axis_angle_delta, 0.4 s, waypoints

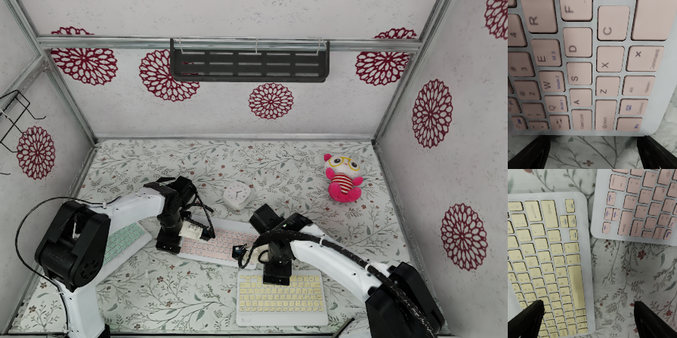R 206 -131 80, 12 8 -99, 99 -7 12, 82. L 311 161 14, 1 3 -100, -99 16 -1, 82. Camera -112 -71 881, 63 -1 -77, 0 -100 1

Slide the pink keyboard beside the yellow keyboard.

right position: 0.0 0.0 0.0; rotation: -0.10 0.23 -0.97 0.1; gripper: 8.2
left position: -1.5 -5.7 -0.7; rotation: -0.11 0.11 0.99 8.0; gripper: 8.2
